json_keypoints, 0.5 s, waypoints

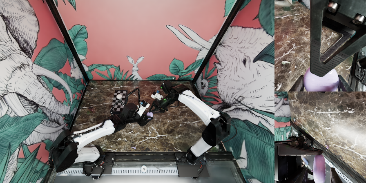R 243 -45 227, -19 68 -70, 12 -69 -71, 34. L 220 -22 206, 33 -83 -46, -80 -50 33, 49. Camera -121 62 880, 63 -1 -77, -1 -100 1
{"right": {"points": [265.7, -127.3, 311.1, 239.4, -26.5, 245.7, 245.8, -63.7, 207.8]}, "left": {"points": [180.0, 77.2, 260.5, 192.0, -39.3, 217.1, 247.1, -4.8, 194.4]}}

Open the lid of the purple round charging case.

{"right": {"points": [265.3, -125.7, 305.1, 238.8, -27.1, 237.9, 243.5, -59.4, 204.8]}, "left": {"points": [180.0, 76.9, 261.1, 208.7, -28.9, 210.3, 230.4, -15.2, 201.3]}}
